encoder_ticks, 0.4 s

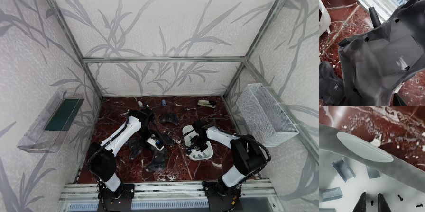R joints 19 98 53 -48 -7 -106, 239 -195 16, -8 11 -99, 82 58 0, 14. L joints -30 97 84 -84 32 104, 197 85 175, -35 -41 -84, -73 68 -2, 52. Camera -82 64 912, 62 -2 -79, -2 -100 0
2265,3161,2650,1506,1967,838,14,1710,3153,3008,1094,2411,3235,52

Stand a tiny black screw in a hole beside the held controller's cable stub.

2265,3164,2653,1502,1967,837,10,1709,3153,3007,1095,2408,3234,11
